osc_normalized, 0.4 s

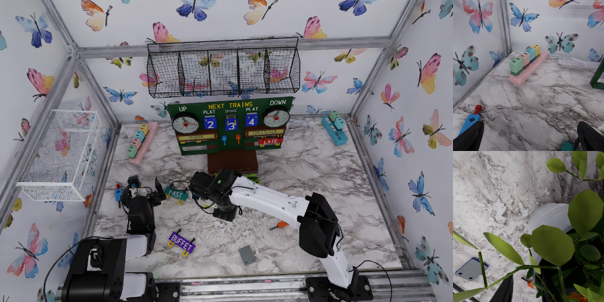R 242 33 122, 20 -9 -98, 92 -33 22, 31. L 345 344 120, 93 26 -25, 27 -96 2, 94. Camera -89 36 945, 57 0 -82, -3 -100 -2

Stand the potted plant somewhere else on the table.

[0.013, -0.002, -0.054, 0.001, 0.003, -0.005, 0.35, 0.000, 0.000, 0.000, 0.000, 0.000, 0.000, -1.00]
